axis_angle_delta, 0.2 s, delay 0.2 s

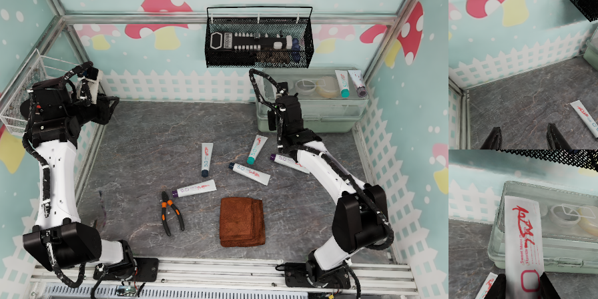R 476 -189 273, 92 -3 -40, 4 -98 18, 29. L 399 343 376, 86 -24 -44, -29 -96 -5, 35. Camera -167 -17 970, 56 2 -83, 3 -100 0

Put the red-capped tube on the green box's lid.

right position: 2.3 -4.8 0.8; rotation: 0.05 0.40 0.91 4.6; gripper: 1.8
left position: -0.4 -3.9 -2.1; rotation: 0.50 0.13 -0.85 10.8; gripper: 4.4
